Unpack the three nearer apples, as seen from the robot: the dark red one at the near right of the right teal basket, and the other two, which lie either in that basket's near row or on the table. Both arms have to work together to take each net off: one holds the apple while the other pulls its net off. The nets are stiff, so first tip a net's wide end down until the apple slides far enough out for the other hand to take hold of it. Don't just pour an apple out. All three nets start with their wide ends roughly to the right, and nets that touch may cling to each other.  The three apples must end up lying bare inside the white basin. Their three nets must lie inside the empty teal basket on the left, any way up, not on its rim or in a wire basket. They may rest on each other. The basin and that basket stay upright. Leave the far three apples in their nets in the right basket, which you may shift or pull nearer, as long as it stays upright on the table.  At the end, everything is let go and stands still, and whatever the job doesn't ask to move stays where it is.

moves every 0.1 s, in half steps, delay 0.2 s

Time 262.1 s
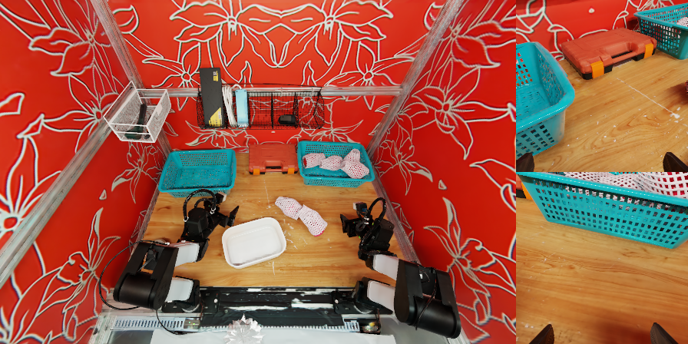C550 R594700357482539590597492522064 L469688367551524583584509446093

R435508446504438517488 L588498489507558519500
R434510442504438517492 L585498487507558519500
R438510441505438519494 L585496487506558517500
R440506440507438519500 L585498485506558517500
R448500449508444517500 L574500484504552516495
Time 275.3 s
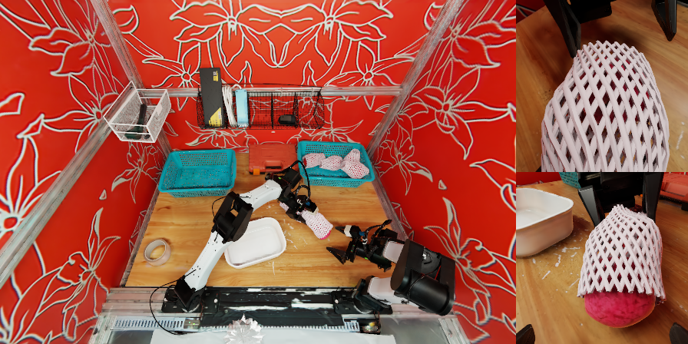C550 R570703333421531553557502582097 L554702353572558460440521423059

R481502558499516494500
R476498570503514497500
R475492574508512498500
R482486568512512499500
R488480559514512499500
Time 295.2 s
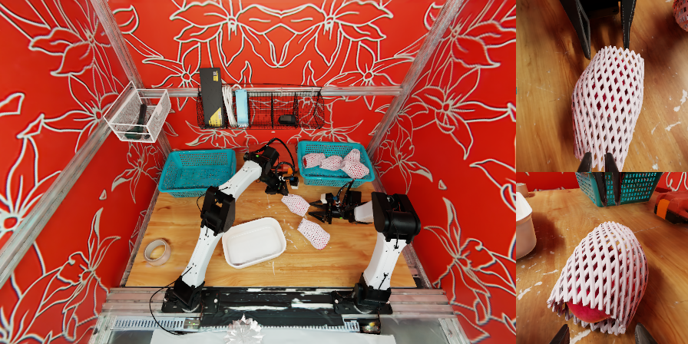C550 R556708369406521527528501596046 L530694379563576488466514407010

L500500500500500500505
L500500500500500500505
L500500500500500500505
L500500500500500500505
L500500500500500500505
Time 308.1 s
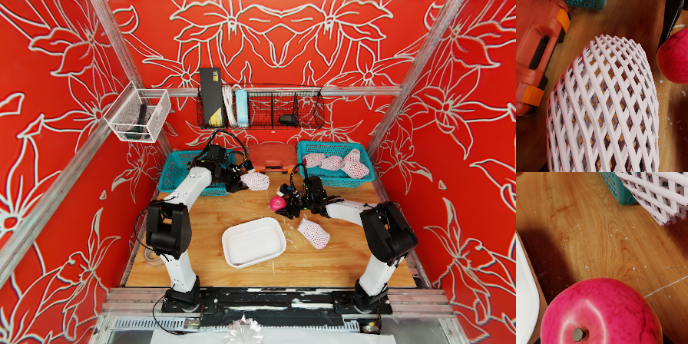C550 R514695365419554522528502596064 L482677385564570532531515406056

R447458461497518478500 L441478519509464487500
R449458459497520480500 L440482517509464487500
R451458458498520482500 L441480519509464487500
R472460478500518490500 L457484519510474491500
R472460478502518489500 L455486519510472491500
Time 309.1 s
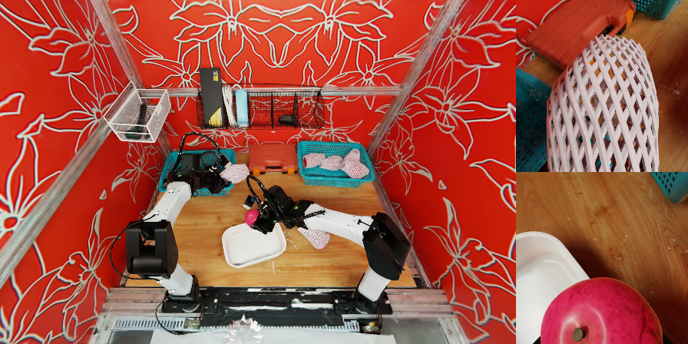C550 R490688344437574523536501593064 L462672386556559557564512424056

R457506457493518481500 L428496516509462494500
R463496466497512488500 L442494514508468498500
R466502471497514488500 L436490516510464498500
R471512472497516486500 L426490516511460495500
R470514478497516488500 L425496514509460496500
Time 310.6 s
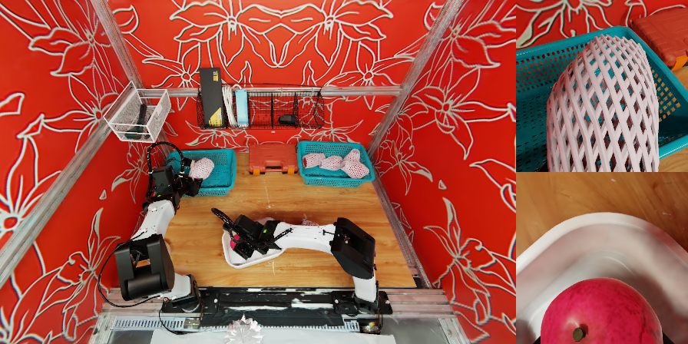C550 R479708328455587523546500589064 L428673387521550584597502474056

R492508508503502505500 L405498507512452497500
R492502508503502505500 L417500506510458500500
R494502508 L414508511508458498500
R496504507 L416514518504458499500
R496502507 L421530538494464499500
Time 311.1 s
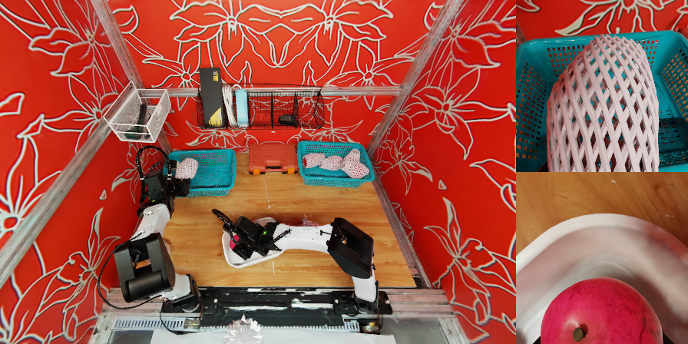C550 R478710329454586523546501589064 L414674387504548588600498497056

R498502507 L432540558486470501500
R499500506502502501514 L451532576481482505500
R499498506502502501514 L464532581477488506500
R499486506502502501509 L474546572472494505500
R501472504 L484566562468498504500
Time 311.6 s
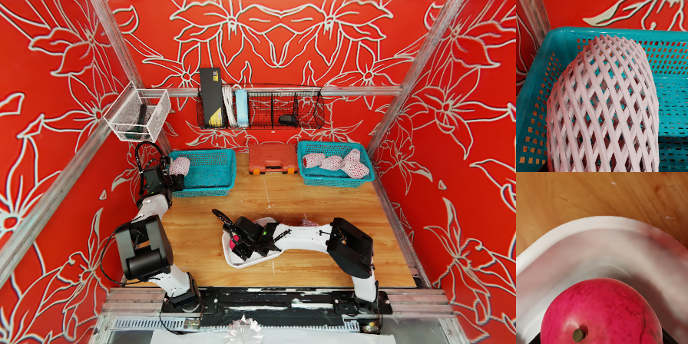C550 R478710329453585524546501589077 L405680399496557582600497507056

R503442503 L486582545464498505500
R503416503 L486584536465500507500
R499410504 L489564521473498509500
R501400504504500507500 L487552515480498509500
R504404501503500505500 L488542511486498510500
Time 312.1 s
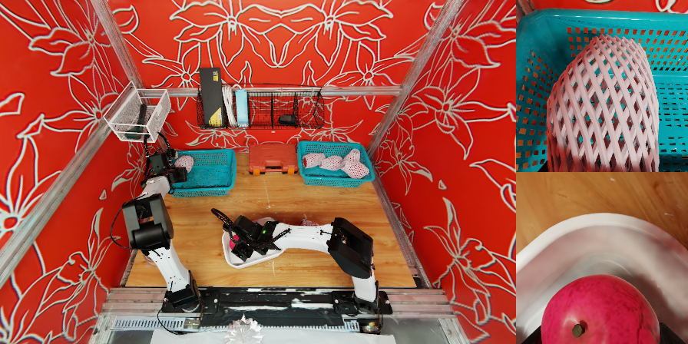C550 R478706329455586523546500589078 L405691409499570572600496505056

R506410501 L485536516488498509500
R504416501 L487534515490496509500
R506424501 L487532514490496509500
R508432500 L486528512492496508500
R506442501503500505500 L486530512494496510500
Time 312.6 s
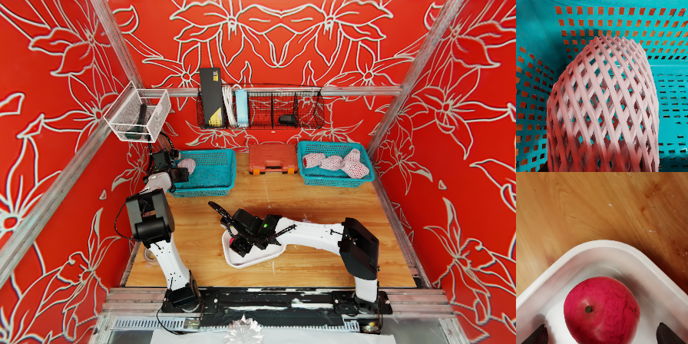C550 R478697329455586523546500589078 L405695410500574567600496504056

R504448501503500505500 L486532510496496509500
R502450501506500507500 L486534512496496509500
R499448504506500507500 L486534512496496509500
R499448504506500509500 L487534514498496509500
R499448504506500509500 L485526514500496510500
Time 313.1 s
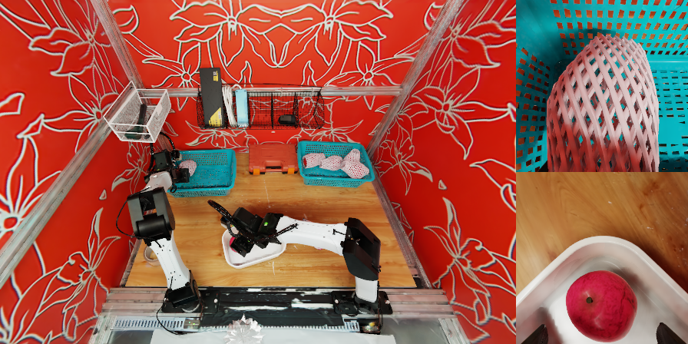C550 R479696329457587523546500589078 L405698410501576565600496504056

R497454503504500509500 L485518514500496510500
R497470503503500505500 L485516514500496510522
R499492502 L486516512500496510522
R502508500 L486516512500496510514
R504510499 L486514512500496510500
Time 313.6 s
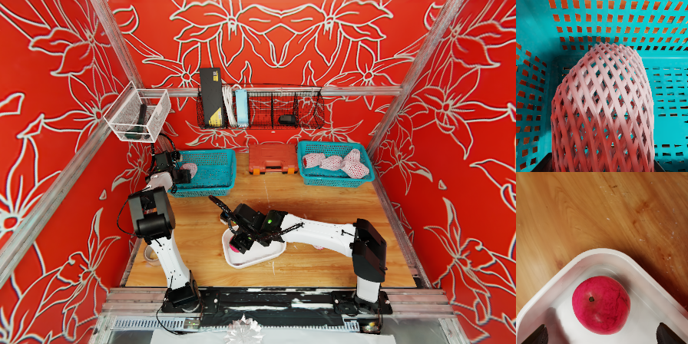C550 R478688329452584525547500588078 L405700410500576564600496504077

R502510500 L488512511500496508500
R502508500 L490506509501498506500
R500508500 L491498506
R500508500 L495494505
R500508500 L499494502
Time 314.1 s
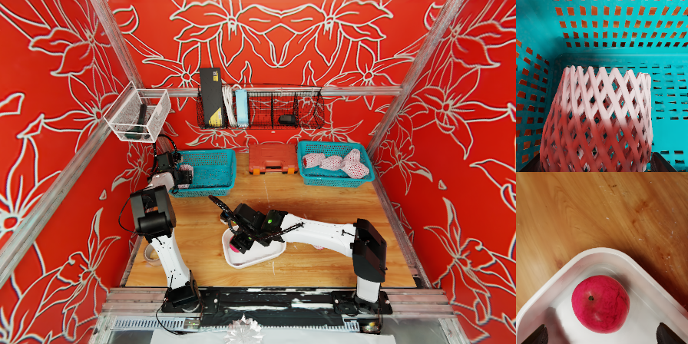C550 R478689329453584525547500588078 L404702412497577564600500505077

R500508500
R502508500
R500508500
R500508500
R502508500
R500508500
R500508500
R500506500
R500506500
R500506500
R500504500
hold
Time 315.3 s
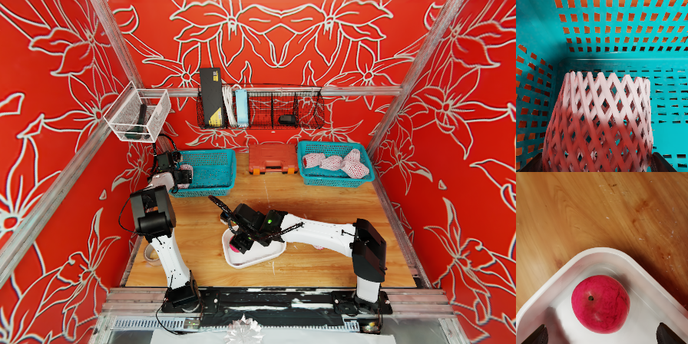C550 R478689329453585525547500588078 L404702412496576565600501505077

hold
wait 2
R529496507501500506500 L501482494
R557494515505500511500 L501464487
R568482516506498515500 L503456485
R565448529510498524500 L504440476506500501500
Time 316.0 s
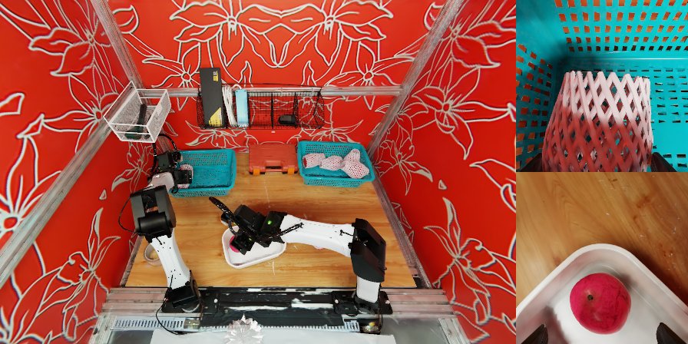C550 R483695328456587524547499588078 L404702411497577564600500505077

R554428534514496534500 L505432470513500501500
R547438525514494532500 L504442466513500501500
R553448522511492528495 L503456452512498499500
R555452522511490528495 L499466447516496498500
R550456521511492526494 L499472447516496498500
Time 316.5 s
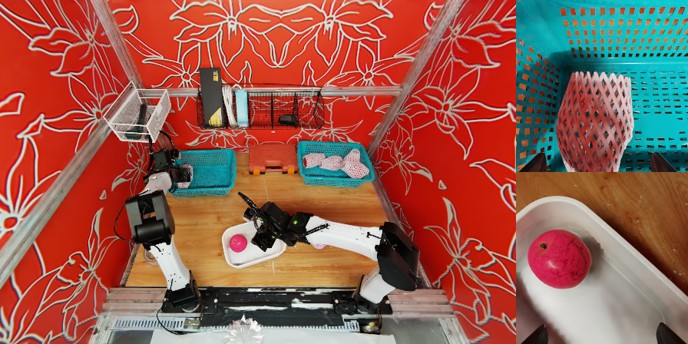C550 R501692334448581528549501587075 L405691405496573568600501505077

R554454520513492528492 L498462451520496499500
R556452519513490528493 L499454453525496500500
R553454516512490526500 L499458455525496500500
R556452517514488525495 L508462455524500498500
R555454515515488527495 L517464459522504499500
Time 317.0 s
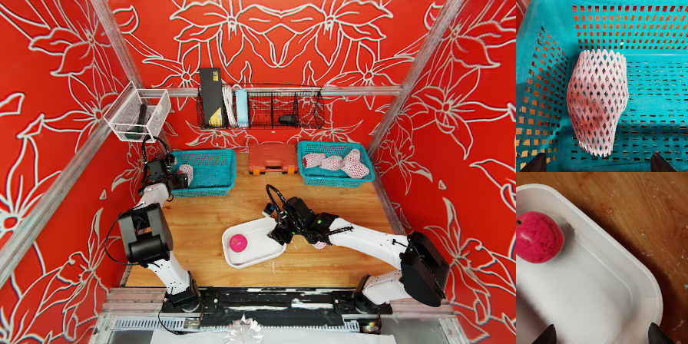C550 R516690339440574532550503587064 L406685394495566575600500507077

R553460514512488526500 L520472462520506497500
R556462511514488525495 L538478468516516496500
R556460511514486525495 L553484473512524497500
R553462508514486523500 L556492476508526498500
R555464507516484523495 L568498475506532499500
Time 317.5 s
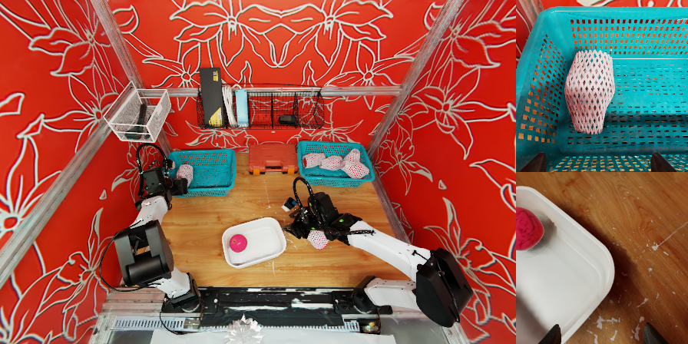C550 R529688343434566535550505586056 L410681388500559581600498501077

R557468505516482525495 L580502472504538499500
R554474501516484523500 L580506474502538500500
R553476499516482523500 L584508471501540498500
R555478497518482524500 L587510468500542498500
R551480498518482522500 L580514466498538499500
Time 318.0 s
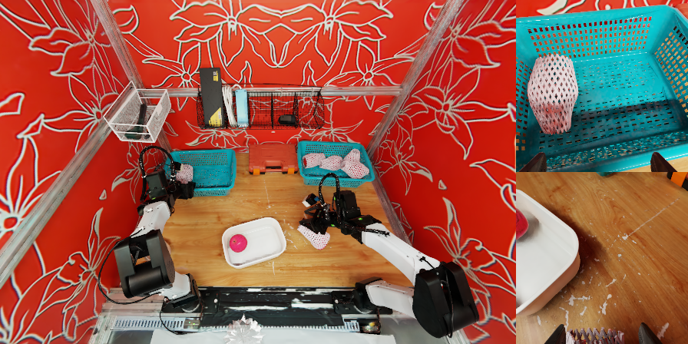C550 R546687348427557538550507586051 L423679384518556581598498480077

R554494493516482523495 L584514465498540499500
R553504489516482523495 L586516463497542497500
R548508486513484521500 L580518464497538497500
R547514482515484521500 L583518461497540497500
R549516482518482522500 L585516461497542497500
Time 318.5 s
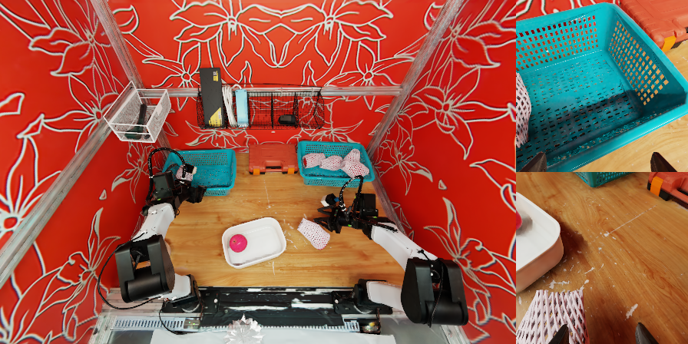C550 R560690350422548541549506587047 L436680381534556576591498460077

R545516481516484523500 L579514462497538497500
R545518481518486522500 L581516462497540497500
R543512483522486523500 L583516459497540497500
R534500490523488519500 L567516463497534497500
R530498489521490520500 L573518462495536497500
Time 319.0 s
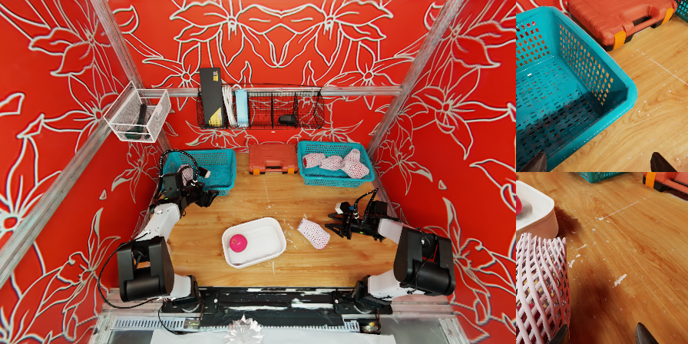C550 R573700349417538540545506589047 L452680376553555565578498438077

R525496486521492520500 L579520460495540497500
R516490488514494517500 L594520456495546495500
R506480490510498514500 L597522458495548495500
R494468491509498512500 L574516465495538495500
R493468498505500513500 L572510468497538497500
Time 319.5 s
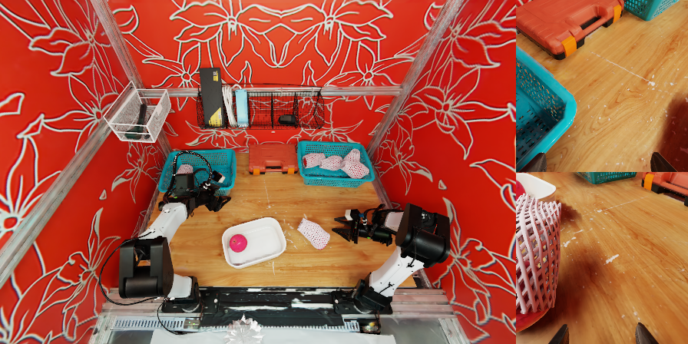C550 R578705347414532539541500591047 L467683370567555549561497420077

R496468499503502514500 L579508468499540496500
R496470501501502512500 L571508470497536497500
R496476499498502511500 L574512467495538495500
R496482499498502509500 L576512465495540495500
R498488499 L567510469495536495500
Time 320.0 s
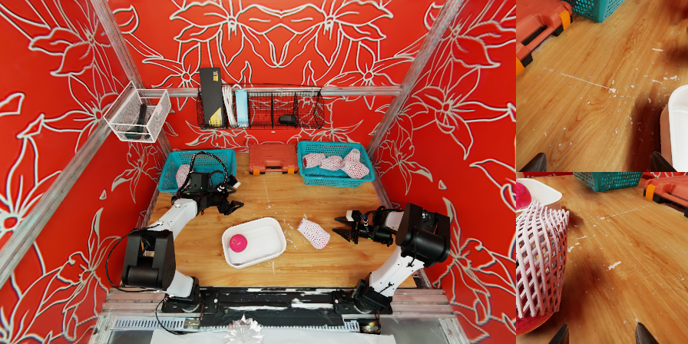C550 R578702347412528539541499591047 L480683367576555535544497410077

R500494498 L572512464495540495500
L575510461495542495500
L565510463495536495500
L570512458495538495500
L572512458495540495500
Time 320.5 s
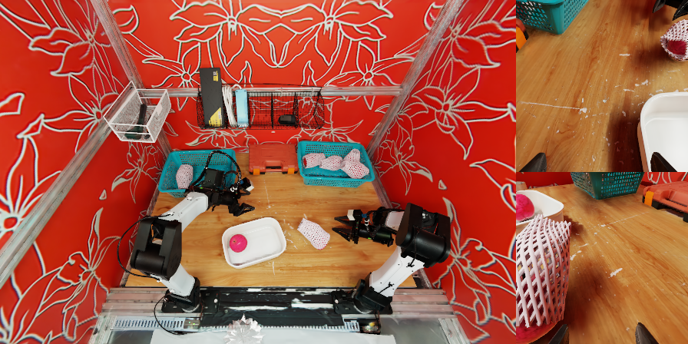C550 R577701347412525539541501591047 L494684363583554516521498402077

L564512466495536497500
L569512461493538498500
L570512458491540498500
L560512461491536498500
L565514455491538496500
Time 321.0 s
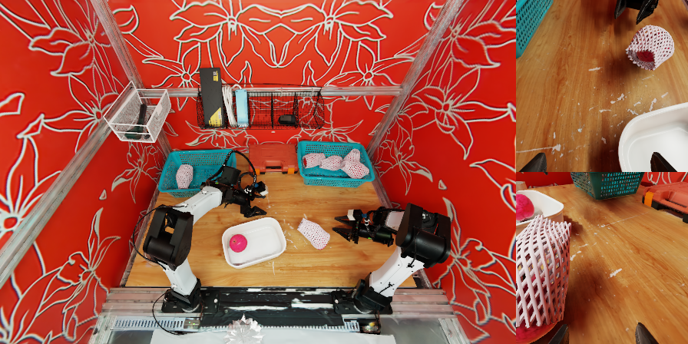C550 R577701347412525540541501591047 L510685359585553496496499400077

L567516453489540497500
L558516459489536498500
L561516454489538498500
L552516452487536499500
L553514456487534499500
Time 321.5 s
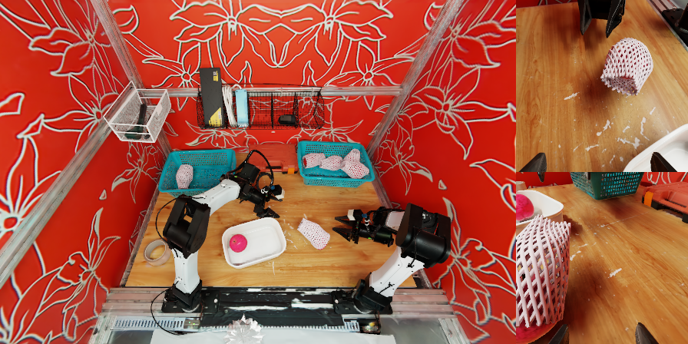C550 R577701347412525540541501591047 L523686354582553478474501404077

L533514459487526499500
L524514461486522501500
L520514464486520501500
L523512470488518501500
L523514466486518501500
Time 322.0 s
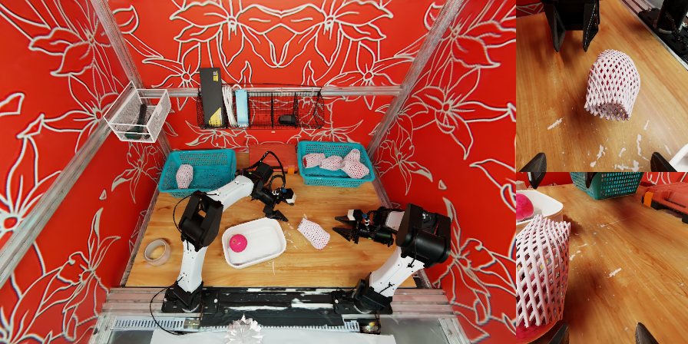C550 R577701347412526540541501591047 L531686352578553467461501408077

L517514467486516501500
L514514472486514501500
L512514472484512502500
L514514472484512502500
L512514472484512502500
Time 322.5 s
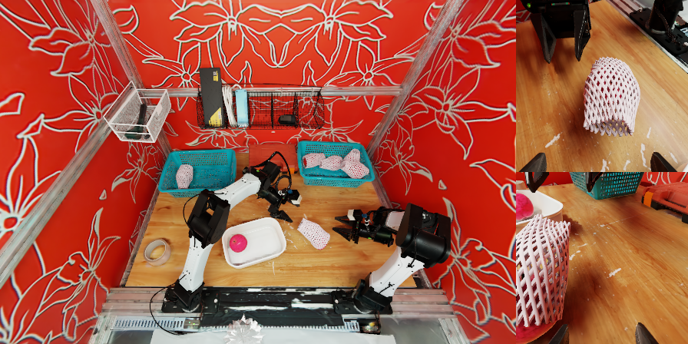C550 R577701347412526540541501591047 L535686350576553462453503412077

L506514474486510501500
L500512475486508501500
L497512478486504501500
L499512480486504501500
L499512480486504501500
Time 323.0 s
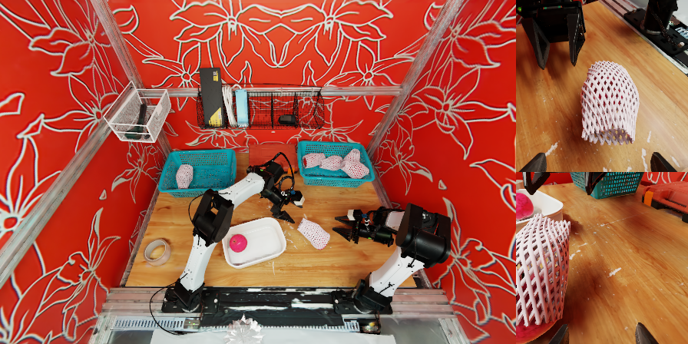C550 R577701347412526540541501591047 L537687349574553459450502414077

L500512482486502501500
L499508488490502502500
L498502492
hold
hold
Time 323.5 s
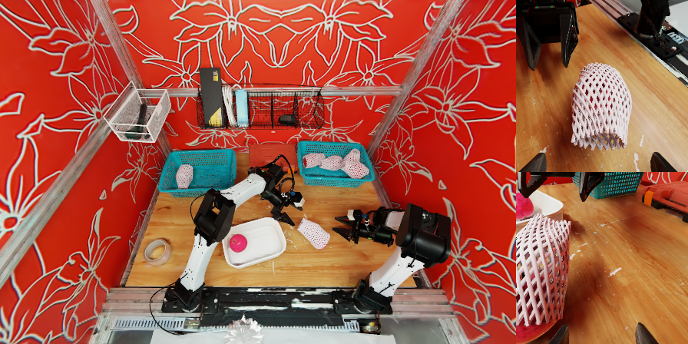C550 R577701347412526540541501591047 L537688347573550454449497414077

hold
hold
L518518491502498500500
L537534483502496501500
L550548476502494501500
L554550478504492501500
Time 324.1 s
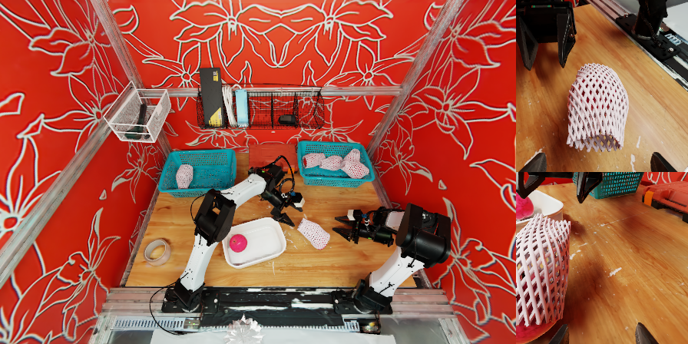C550 R577701347412526540541501591047 L538690345573550453448496415077

L546546493506492501500
L538544505508490500500
L526538512509490502500
L515538513507490504500
L507528513505492505500
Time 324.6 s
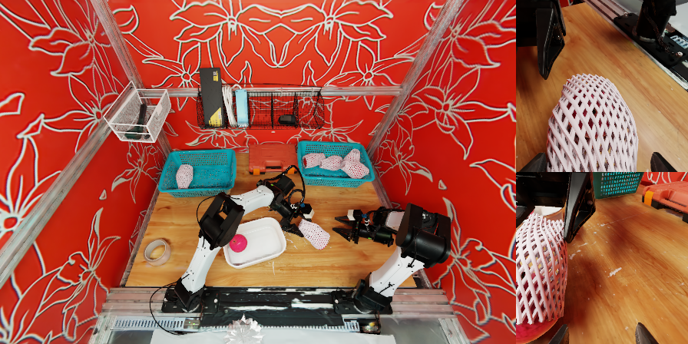C550 R577701347412526540541501591047 L547697339573549453448496415077

L503522514505492505500
L501518512505494505500
L498520511503494505500
L498520509503494505495
L498520509503494505495
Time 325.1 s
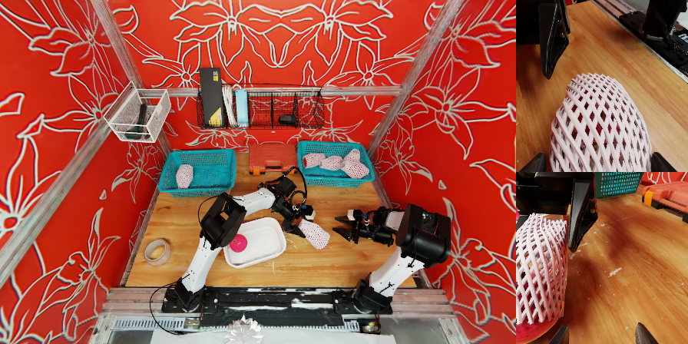C550 R577701347412526540541501591047 L548699339574549454449497414077

L498516509503496505490
L498510507503496503490
L499504504502498501490
L499500502502500501490
L500498502500500500490
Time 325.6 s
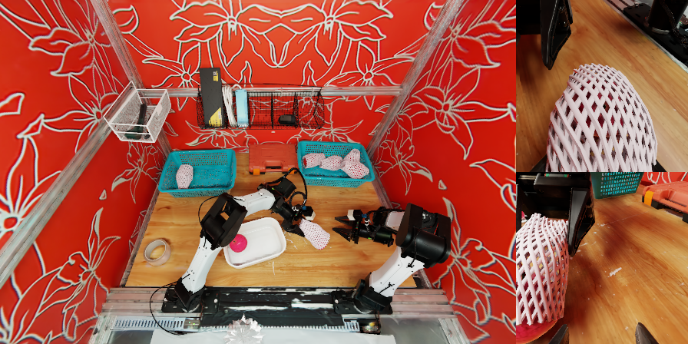C550 R577701347412526540541501591047 L548701340574551456451496413062

L500496502500500500490
L500498502500500500490
L500496502500500500495
L500496502500500500495
R496500499 L498476500506498509495
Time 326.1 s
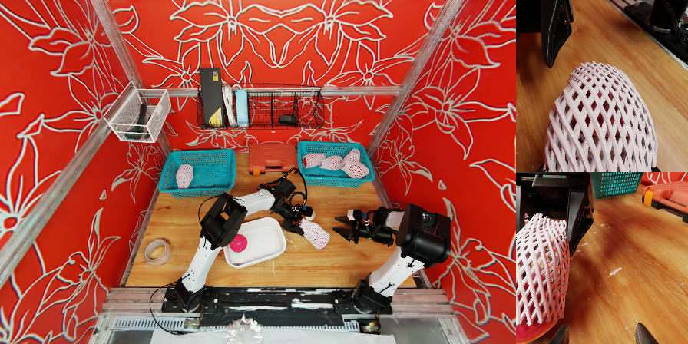C550 R577701347412526540541501591047 L548701340574551456451497413059

R491500496 L496454501514498517505
R470502489500498502500 L477444508519494520500
R455502484500496502500 L460438512525492519500
R442504483503494503500 L440438517529488516500
R441502488503496505500 L434442518530488511500
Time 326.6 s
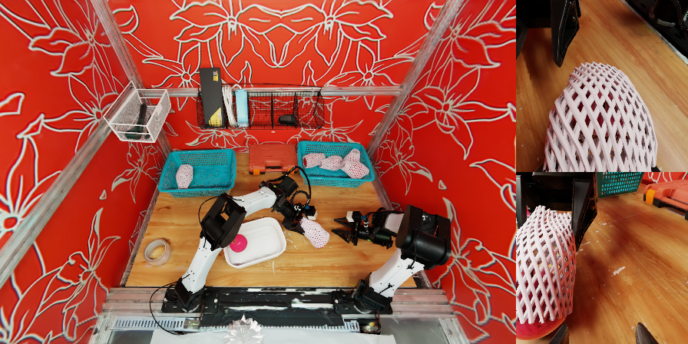C550 R574702344412526539541502591047 L547699341569561461454496411059

R443500493506498507500 L425458522528486512500
R444496497506498509500 L425468529528486512500
R448492506509500510500 L427474528530488513500
R450490514511500510500 L429472528532490515500
R468482522510500508500 L451472518525494510500
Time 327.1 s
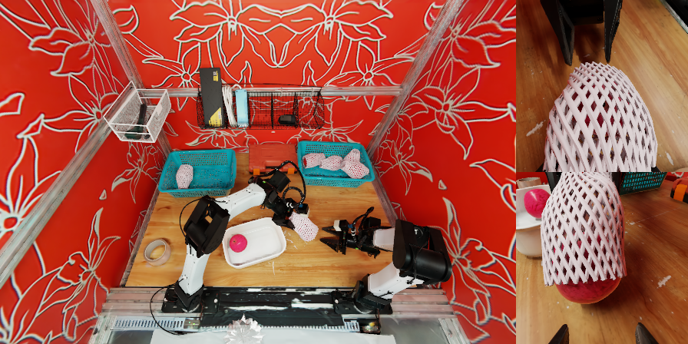C550 R561706336410526535537505593047 L534693345565573478462506408059

R475482533513502503500 L476470510523496517500
R476490537511504502500 L492472502523498527500
R469504526506502501500 L506464499523500534500
R472504527506502501500 L519460493522502532500
R479496532512504499500 L515476492514500532500
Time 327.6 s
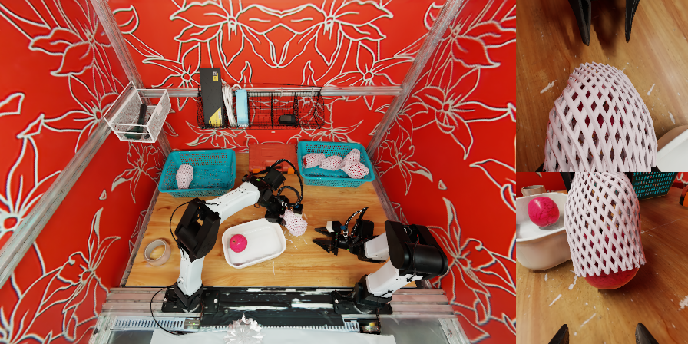C550 R554708336408523533536507593047 L529690348554584491463514408059

R486492528512504499500 L496498493504496526500
R493490520512504499500 L491506496502494524500
R496488517510502500500 L495500495503496522500
R497492511508502500500 L505488497507496521500
R496494509 L512486491507498519500
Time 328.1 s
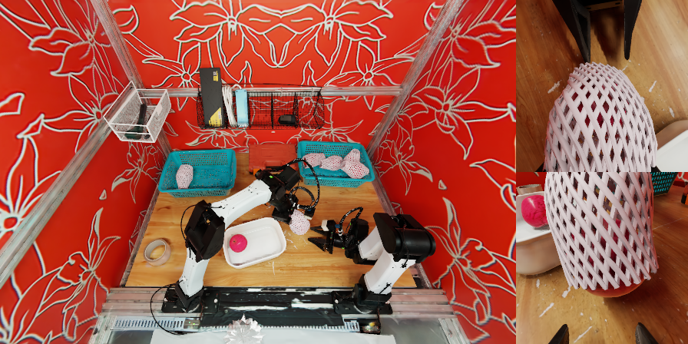C550 R552708340409522535537504593047 L532687347539592497460514410059

R496496507 L510488489507498519500
R497496505 L501494494504498516500
R499498504 L495496497502496510500
L491496498499496506500
L496494499
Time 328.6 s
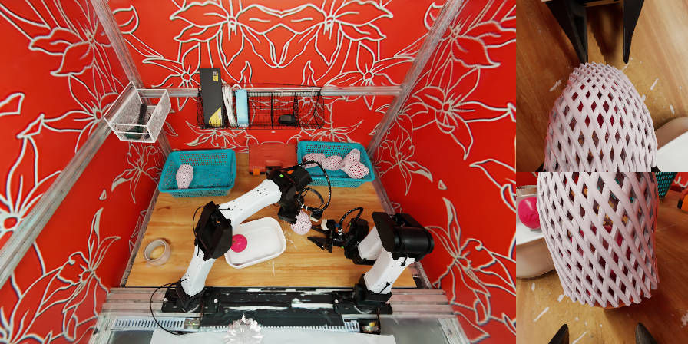C550 R551707341409521536538502593047 L534686346531595500458514410059

L500494500
L502494501
L502494501
L502496500
hold
